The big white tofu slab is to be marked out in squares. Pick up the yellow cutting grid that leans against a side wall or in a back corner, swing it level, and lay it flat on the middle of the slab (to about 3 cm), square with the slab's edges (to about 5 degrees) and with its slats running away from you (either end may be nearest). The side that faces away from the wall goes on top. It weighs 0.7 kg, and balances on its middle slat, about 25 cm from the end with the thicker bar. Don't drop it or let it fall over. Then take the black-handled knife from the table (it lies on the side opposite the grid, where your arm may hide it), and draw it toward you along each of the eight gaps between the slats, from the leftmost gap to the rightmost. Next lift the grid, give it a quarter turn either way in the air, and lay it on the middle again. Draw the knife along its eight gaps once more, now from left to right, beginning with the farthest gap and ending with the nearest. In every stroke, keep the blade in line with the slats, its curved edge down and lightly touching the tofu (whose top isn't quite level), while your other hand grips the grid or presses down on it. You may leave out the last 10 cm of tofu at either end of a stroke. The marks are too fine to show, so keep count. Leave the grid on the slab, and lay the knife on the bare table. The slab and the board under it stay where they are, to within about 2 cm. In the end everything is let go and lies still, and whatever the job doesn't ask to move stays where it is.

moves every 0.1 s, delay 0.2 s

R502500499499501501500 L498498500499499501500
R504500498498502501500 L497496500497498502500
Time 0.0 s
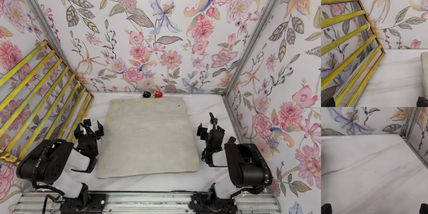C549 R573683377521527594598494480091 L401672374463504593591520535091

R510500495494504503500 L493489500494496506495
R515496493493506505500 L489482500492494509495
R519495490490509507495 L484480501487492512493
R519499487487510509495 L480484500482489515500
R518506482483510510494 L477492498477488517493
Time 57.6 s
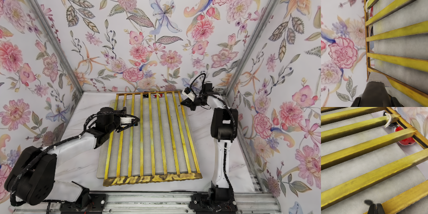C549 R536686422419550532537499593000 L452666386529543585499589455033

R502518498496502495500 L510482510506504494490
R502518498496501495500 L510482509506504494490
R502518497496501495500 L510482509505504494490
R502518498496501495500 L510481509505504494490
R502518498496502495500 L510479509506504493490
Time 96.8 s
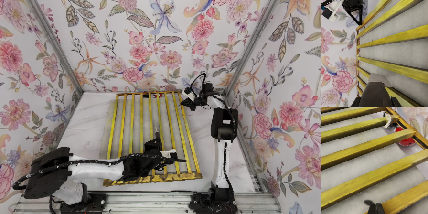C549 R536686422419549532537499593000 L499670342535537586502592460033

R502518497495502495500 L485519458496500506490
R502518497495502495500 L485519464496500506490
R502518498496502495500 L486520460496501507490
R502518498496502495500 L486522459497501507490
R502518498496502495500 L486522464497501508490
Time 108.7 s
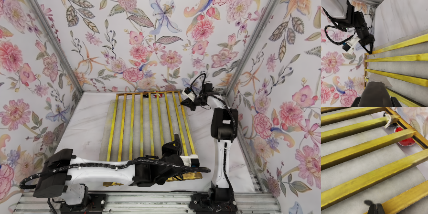C549 R536686422419549532537499593000 L520653333546535582503591460033

R502518498496502495500 L505498538501501501490
R502518497495502495500 L503498532
R502518497495502495500 L504500531
R502518497495502495500 L506502531501501501490
R502518497495502495500 L507504538
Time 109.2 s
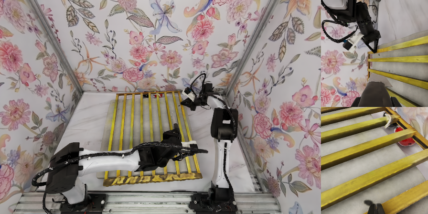C549 R536686422419549532537499593000 L522654347544535583502592460033

R502518498496502495500 L505504531
R502518498496502495500 L505503531
R502518498496502495500 L507502531501502501490
R502518497495502495500 L508501538
R502518497495502495500 L505503531
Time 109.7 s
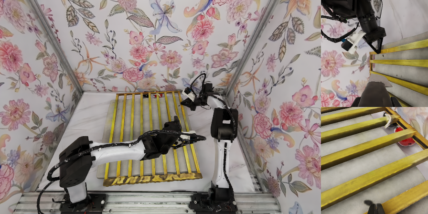C549 R536686422419549532537499593000 L524656361544535583502592461033

R502518497495502495500 L504505531501502501490
R502518497496502495500 L506506531502503500490
R502518498496502495500 L508505536502503499490
R502518497495502495500 L505504530
R502518497495502494500 L501505525501500500490
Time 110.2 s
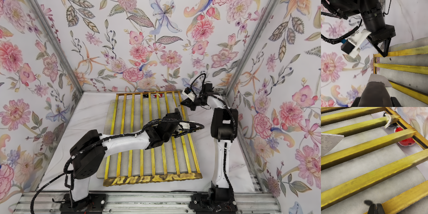C549 R536686422419549532537499593000 L526658376544533583502592462033

R502518497495502494500 L500504519
R502518498496502494500 L500504517501500500490
R502518498496502494500 L499505516500499501490
R502518498496502494500 L498505514
R502518498496502494500 L498504511
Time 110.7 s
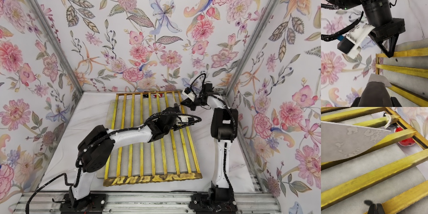C549 R536686422419549532537499593000 L525660387543532584502593463033

R502518498496502494500 L498505508
R502518498496502494500 L498505507499499501490
R502518498496502495500 L499505508
R502518498496502494500 L499505508
R502518498495502494500 L498504506
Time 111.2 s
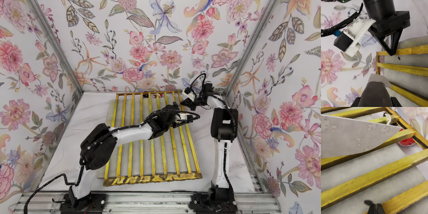C549 R536686422419549532537499593000 L525662392542532585503593463033

R502518497495502494500 L498504503
R502518498496502495500 L499502501
R502518498496502494500
R502518498496502494500 L501502500
R502518497495502494500 L501502500
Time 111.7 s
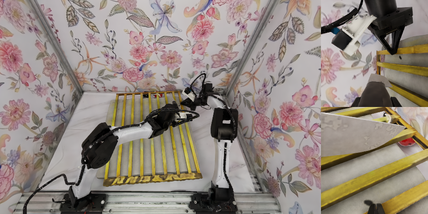C549 R536686422419549532537499593000 L524662393541533585503593463033

R502518498496502495500
R502518498496502494500 L500503499
R502518498496502494500 L499503499
R502518497495502495500 L499503499
R502518498496502494500 L499503499
R502518498496502494500 L499503499
R502518498496502494500 L500503499
R502518498496502494500 L499503499
R502518498496502494500 L499502499
R502518498496502494500
R502518498495502494500
R502518498495502495500
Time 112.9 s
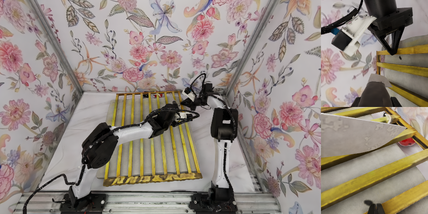C549 R536686422419549532537499593000 L524662393541533585503593463033

R502518498496502494500
R502518498496502494500 L501513500501499499490
R502518498496502494500 L502524500502499498490
R502518498496502494500 L499536497500499500490
R502518498496502494500 L497543494497498502490
R502518498496502494500 L496533486495498504490
R502518498496502495500 L495526480493498505490
R502518498496502494500 L494525472492497506490
R502518498495502494500 L494525464491497506490
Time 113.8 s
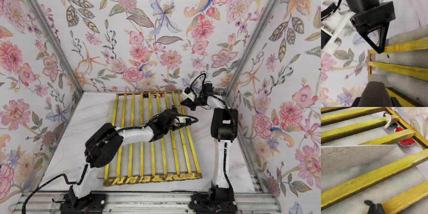C549 R536686422419549532537499593000 L524671393540533585502593463033

R502518497495502494500 L493524458491497507490
R502518498496502494500 L494523456491498506490
R502518498496502494500 L494523457491499506490
R502518498496502494500 L494523458491499506490
R502518498496502494500 L494522458491499506490
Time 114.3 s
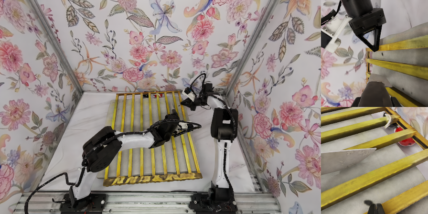C549 R536686422419549532537499593000 L524671383537533587502593464033

R502518498496502494500 L494521458492499506490
R502518498496502494500 L494521457492499506490
R502518498496502494500 L494521458492500506490
R502518498496502494500 L493520458492500506490
R502518498496502494500 L493519459493500505490
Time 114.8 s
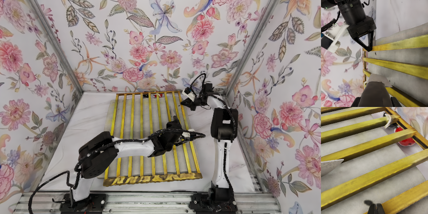C549 R536686422419549532537499593000 L525671371536534587501593463033

R502518498496502494500 L493519459493500505490
R502518498496502494500 L493520459493500505490
R502518498496502494500 L493519459493500505490
R502518498496502495500 L492519459494500505490
R502518498496502495500 L492519459494501506490
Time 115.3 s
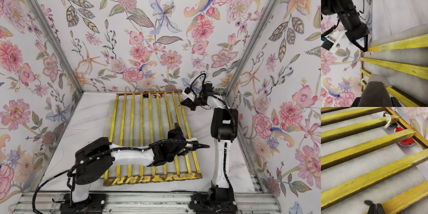C549 R536686422419549532537499593000 L526671358536535586501593463033

R502518497495502494500 L492519460494501506490
R502518497495502494500 L492519461494501505490
R502518497495502494500 L492519460494501505490
R502518498496502494500 L492519460494501505490
R502518498496502494500 L492519460494502505490
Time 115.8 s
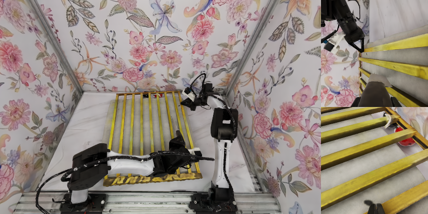C549 R536686422419549532537499593000 L527671346537535586500593463033

R502518498496502494500 L492518461495502504490
R502518498496502494500 L492518461495502504490
R502518498496502494500 L493518461495502504490
R502518498496502494500 L494518461495502504490
R502518498496502494500 L494518461494503503490
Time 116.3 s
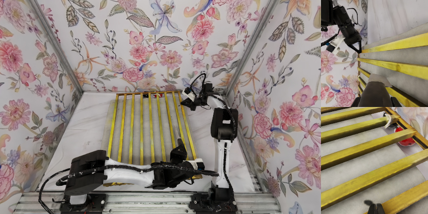C549 R536686422419549532537499593000 L528671333538534586500593463033

R502518498496502494500 L495517461494503503490
R502518498496502494500 L495518460494504503490
R502518498496502494500 L496518460494504503490
R502518498496502494500 L497518459494504503490
R502518498496502494500 L498517460494504503490
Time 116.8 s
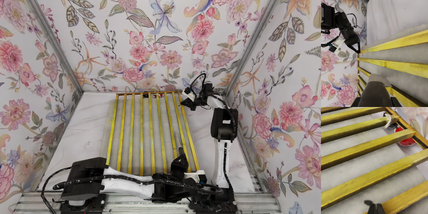C549 R536686422419549532537499593000 L528671321539533586500594465033

R502518498496502494500 L498517461494504502490
R502518498495502494500 L498518462494504502490
R502518498496502494500 L498518463495504502490
R502518498496502494500 L498518463495504502490
R502518498496502494500 L499518467495504503490
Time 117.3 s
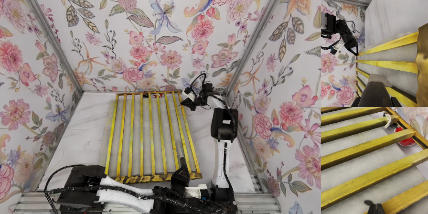C549 R536686422419549532537499593000 L528671307543532584500593464033

R502518498496502494500 L499518471495504503490
R502518498496502494500 L500509480496502501490
R502518498496502494500 L500500487498501499490
R502518498496502494500 L501479493499500499490
R502518498496502494500 L501459497500499499490
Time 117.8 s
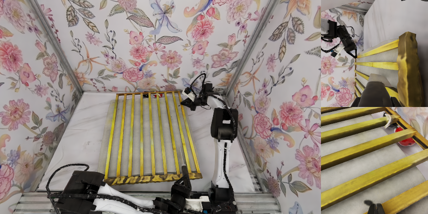C549 R536686422419549532537499593000 L529671299545532583501593463033

R502518498496502494500 L500461499
R502518498496502494500 L496470501502498498490
R502518498496502494500 L490484501502498500490
R502518498496502494500 L490489501502498501490
R502518498495502494500 L490488501
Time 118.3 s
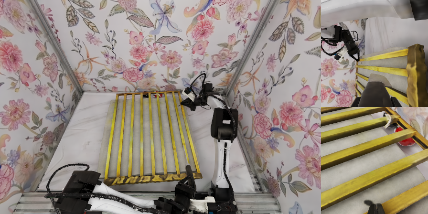C549 R536686422419549532537499593000 L531664297547533582502592462033

R502518498495502494500 L491487501502498499490
R502518498496502494500 L493486501502498498490
R502518498496502494500 L495488501502498498490
R502518498496502494500 L497492501
R502518498496502494500 L498498501
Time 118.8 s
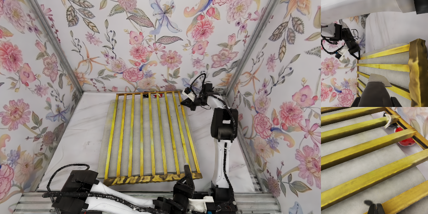C549 R536686422419549532537499593000 L530662297546533582501592462033

R502518498496502494500 L500499501
R502518498496502494500
R502518498496502494500
R502518498496502494500
R502518498496502495500
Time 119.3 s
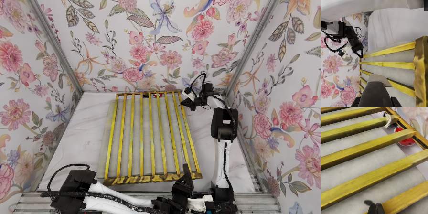C549 R536686422419549532537499593000 L529661298545532584502593464033

R502518498496502495500 L505496506499502499490
R502518497495502494500 L508492512498503499490
R502518497495502494500 L509487524497504499490
R502518497495502494500 L508484536496504500490
R502518498496502494500 L507484538496504500490
R502518498496502494500 L507490538497505500490
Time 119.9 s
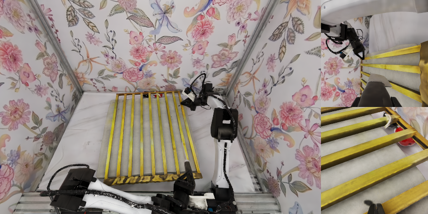C549 R536686422419549532537499593000 L530658301546532583502593463033

R502518498496502494500 L509496536497506500490
R502518498496502494500 L510499539498507500490
R502518498496502494500 L508502529498506501490
R502518498496502494500 L507502529498507500490
R502518498496502494500 L508502530498507499490
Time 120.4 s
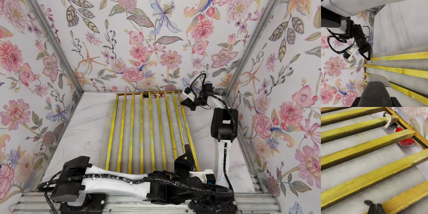C549 R536686422419549532537499593000 L531653319545533583503592462033

R502518498496502494500 L508502538498507498490
R502518498496502494500 L506502531499506498490
R502518498496502494500 L506503531500507498490
R502518498496502494500 L508505530500509498490
R502518498496502495500 L509505536500509498490
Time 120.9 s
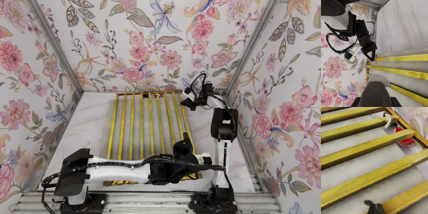C549 R536686422419549532537499593000 L532652334545533583503592462033

R502518498496502494500 L508505532500508498490
R502518497495502494500 L509507532500508498490
R502518497495502494500 L512510532500510498490
R502518498496502494500 L513513538500510498490
R502518498496502494500 L513514531500509499490
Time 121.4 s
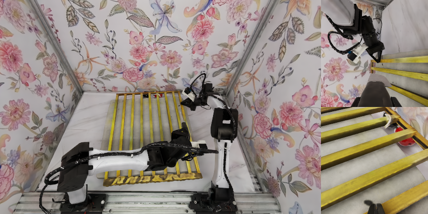C549 R536686422419549532537499593000 L531650348548532582504592462033

R502518498496502494500 L513514532500509499490
R502518498496502494500 L515510532501509498490
R502518498496502494500 L515507539501509496490
R502518498496502494500 L513505534501508496490
R502518498496502494500 L512509534501507497490
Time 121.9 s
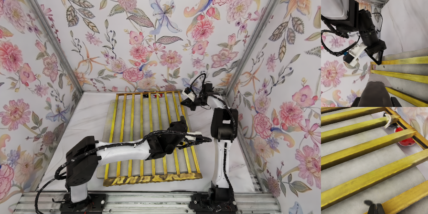C549 R536686422419549532537499593000 L531655361549533581501592461033

R502518498496502494500 L514511533501507498490
R502518498496502494500 L514514538500507498490
R502518498496502494500 L512514533500506499490
R502518498496502494500 L510514532500506499490
R502518498496502494500 L511512528500506499490
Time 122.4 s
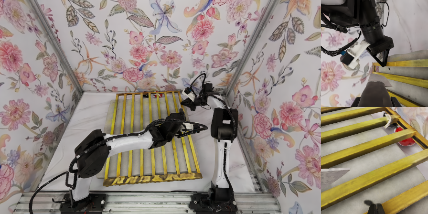C549 R536686422419549532537499593000 L531658376548534581501592461033

R502518498495502494500 L512512526500506499490
R502518498495502494500 L510513524500505499490
R502518498496502494500 L509514520499505500490
R502518498496502494500 L509514515499505500490
R502518498496502494500 L508512512499505500490
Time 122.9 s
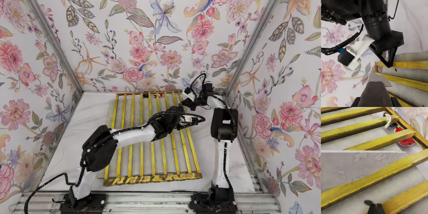C549 R536686422419549532537499593000 L531659387547533582502592462033

R502518498496502494500 L507511511500505499490
R502518498496502494500 L507510512500504499490
R502518498496502494500 L506509513501503499490
R502518498496502494500 L506508514501503498490
R502518498496502494500 L506508512501503498490
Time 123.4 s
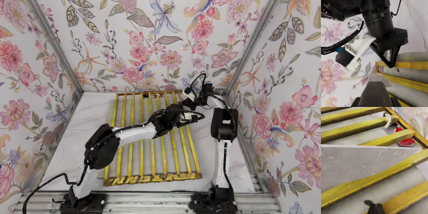C549 R536686422419549532537499593000 L531660390546533582502592462033

R502518498496502494500 L506509510500504498490
R502518498496502494500 L507509507500504499490
R502518498496502494500 L507508505500505499490
R502518498496502494500 L507508505500505499490
R502518498495502494500 L507510504500505499490
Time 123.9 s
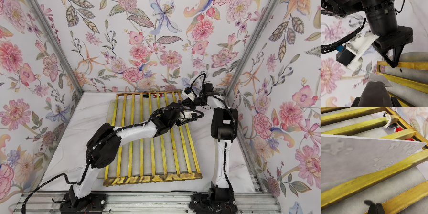C549 R536686422419549532537499593000 L531660393545533583503592462033

R502518498496502494500 L506508504500504499490
R502518498496502494500 L505504503501503498490
R502518498496502494500 L504498501501502498490
R502518498496502494500 L503494500502501498490
R502518498496502494500 L502495500
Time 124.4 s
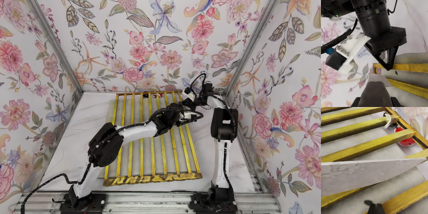C549 R536686422419549532537499593000 L532664394548534581501592461033

R502518498496502494500 L500496500
R502518498496502494500 L500498500
R502518498496502494500
R502518498496502494500
R502518498496502494500 L501510499500500499490
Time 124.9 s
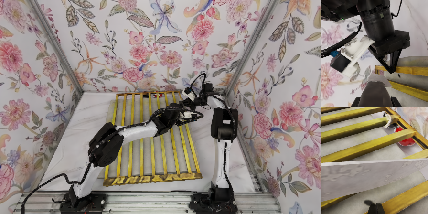C549 R536686422419549532537499593000 L533663394549532581502593462033

R502518498496502494500 L503521499501501498490
R502518498496502494500 L501531496499501500490
R502518498496502494500 L497545492495501504490
R502518497495502494500 L496545485493501506490
R502518497495502494500 L497536479493502505490
R502518498496502494500 L499524472495502502490
